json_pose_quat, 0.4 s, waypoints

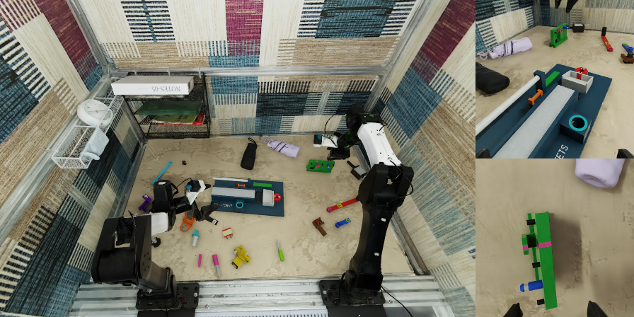R 499 -335 139, 26 20 -94, 95 -21 22, 48. L 308 168 126, 39 -89 -22, -92 -40 -2, 89. Camera -109 69 863, 63 0 -78, -2 -100 -1
{"right": {"position": [0.499, -0.335, 0.139], "rotation": [0.009, 0.761, 0.628, 0.166], "gripper": 0.048}, "left": {"position": [0.308, 0.168, 0.126], "rotation": [0.338, 0.649, -0.432, 0.527], "gripper": 0.089}}

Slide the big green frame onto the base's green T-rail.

{"right": {"position": [0.487, -0.331, 0.132], "rotation": [-0.030, 0.742, 0.653, 0.146]}, "left": {"position": [0.309, 0.168, 0.126], "rotation": [0.339, 0.650, -0.432, 0.526]}}
